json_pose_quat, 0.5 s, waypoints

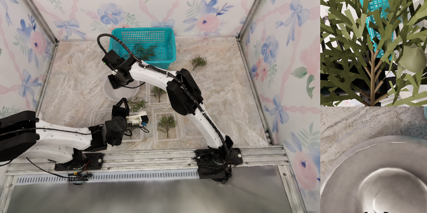R 366 153 78, 33 38 -87, 52 -84 -17, 13. L 222 102 144, 98 -11 -16, -13 24 -96, 7. Camera -169 -39 838, 46 -2 -89, -4 -100 0
{"right": {"position": [0.366, 0.153, 0.078], "rotation": [0.145, -0.934, -0.246, -0.214], "gripper": 0.013}, "left": {"position": [0.222, 0.102, 0.144], "rotation": [0.482, -0.441, 0.622, -0.432], "gripper": 0.007}}

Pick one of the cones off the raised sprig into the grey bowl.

{"right": {"position": [0.375, 0.160, 0.047], "rotation": [0.149, -0.928, -0.267, -0.211], "gripper": 0.000}, "left": {"gripper": 0.000}}
